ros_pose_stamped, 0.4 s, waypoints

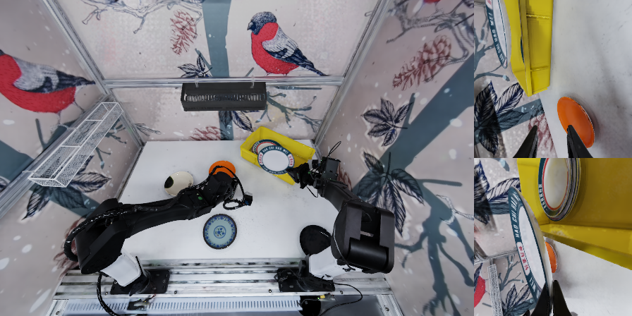R 405 -298 153, 68 56 -47, -36 -30 -88, 5. L 342 -48 154, 70 -45 -55, -47 28 -84, 30. Camera -52 -56 795, 64 0 -77, -1 -100 -1
right_pose: {position: {x: 0.4046, y: -0.2981, z: 0.1525}, orientation: {x: -0.775, y: 0.366, z: -0.221, w: 0.466}}
right_gripper: {position: 0.0048}
left_pose: {position: {x: 0.3415, y: -0.0476, z: 0.1542}, orientation: {x: -0.427, y: 0.769, z: -0.419, w: 0.225}}
left_gripper: {position: 0.0300}

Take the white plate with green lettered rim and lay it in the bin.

right_pose: {position: {x: 0.4043, y: -0.2980, z: 0.1521}, orientation: {x: -0.775, y: 0.366, z: -0.221, w: 0.466}}
right_gripper: {position: 0.0000}
left_pose: {position: {x: 0.2930, y: 0.0787, z: 0.1277}, orientation: {x: -0.635, y: 0.626, z: -0.322, w: 0.318}}
left_gripper: {position: 0.0311}
